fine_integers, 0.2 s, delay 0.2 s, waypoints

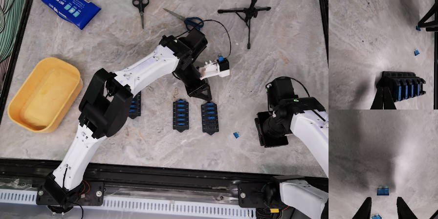R 178 -285 27, -1 1 -100, -99 -12 1, 35. L 302 -121 34, -37 -59 -72, -84 -13 53, 0. Camera -2 -5 845, 31 3 -95, 1 -100 -3
17826,-28494,2685,23522,-20768,-225,3462,30209,-12055,3362,19248,-13966,617,0

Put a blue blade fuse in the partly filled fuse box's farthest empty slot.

17965,-28516,1787,23496,-20745,-226,3550,30300,-11927,3192,19216,-14047,627,0
